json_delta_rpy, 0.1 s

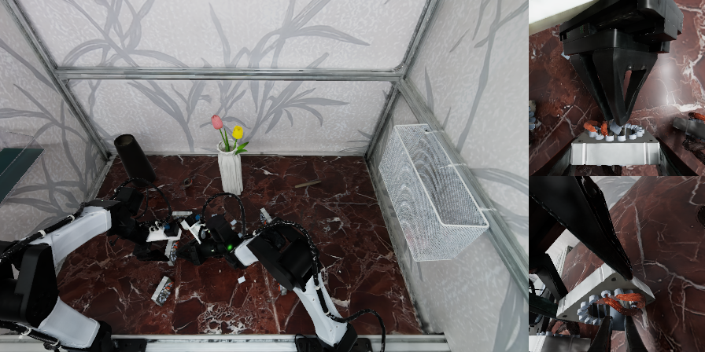R 269 150 46, 1 94 -35, 74 -24 -63, 14. L 270 184 75, -2 -54 -84, -100 1 1, 67. Camera -102 -110 867, 64 -1 -76, 0 -100 1

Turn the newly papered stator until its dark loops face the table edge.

{"right": {"position": {"x": 0.0, "y": 1.5, "z": -0.4}, "grip": 0.14}, "left": {"grip": 0.28}}
